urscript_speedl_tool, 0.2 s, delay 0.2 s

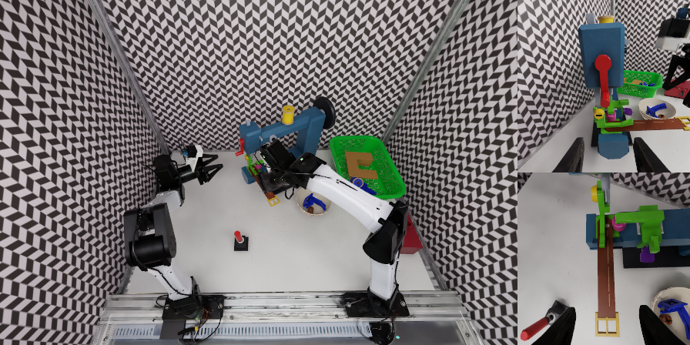R 29 640 480, -28 82 50, 89 2 46, 65. L -164 615 548, 89 -1 46, 46 5 -88, 44. Camera 884, -1 78 63, 100 2 0

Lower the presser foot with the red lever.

speedl(in_tool([0.000, 0.000, 0.000, 0.00, 0.00, 0.00]), a=5) # right
rq_move(71) # right
speedl(in_tool([0.000, 0.000, 0.000, 0.00, 0.00, 0.00]), a=5) # left
rq_move(128) # left
